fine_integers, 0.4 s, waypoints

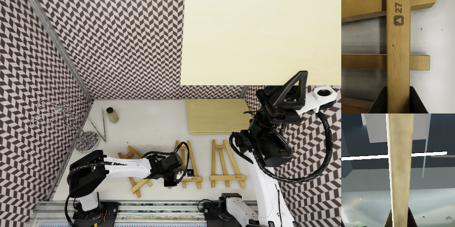R 140 -304 688, 5 -1 100, 100 0 -5, 9. L 138 -86 40, 5 -46 -89, -100 1 -6, 20. Camera -110 -59 881, 63 1 -78, 0 -100 -1
14046,-30439,68839,-331,422,-15699,854,13837,-8584,3989,19532,-19995,5332,1971

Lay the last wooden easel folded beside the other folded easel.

14072,-30423,68818,-331,422,-15699,0,14644,-9045,4156,19432,-19851,5598,5828
